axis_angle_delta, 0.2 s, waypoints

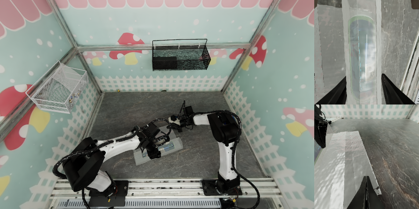R 366 -41 14, -6 90 -43, 100 7 0, 0. L 188 43 39, -1 -41 -91, -94 -30 15, 67. Camera -58 45 796, 63 0 -77, -1 -100 0

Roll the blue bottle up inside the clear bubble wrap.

right position: 0.1 -0.7 -1.1; rotation: -0.88 0.16 -0.45 3.4
left position: 0.7 0.2 -0.8; rotation: 0.33 -0.93 0.16 14.5; gripper: 6.6
